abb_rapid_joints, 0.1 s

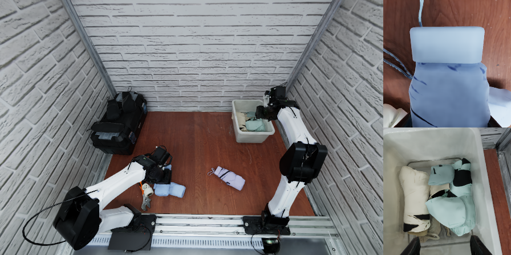R joints -5 112 109 -50 0 0, 514 -357 218, 58 -6 -81, -11 -99 0, 53. L joints -30 72 42 -50 3 -28, 188 184 71, 12 -14 -98, -5 -99 13, 60. Camera -94 29 861, 62 1 -78, 1 -100 -1
T_ROB_R: MoveAbsJ [-5.4,112.5,109.0,-50.1,-0.3,0.1], vmax, fine, tool0;
T_ROB_R: g_MoveTo 53.3;
T_ROB_L: MoveAbsJ [-29.7,71.9,42.2,-49.8,3.0,-28.1], vmax, fine, tool0;
T_ROB_L: g_MoveTo 60.2;

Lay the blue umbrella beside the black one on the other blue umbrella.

T_ROB_R: g_MoveTo 54.2;
T_ROB_L: MoveAbsJ [-29.9,74.3,38.3,-45.1,2.8,-28.4], vmax, fine, tool0;
T_ROB_L: g_MoveTo 19.5;
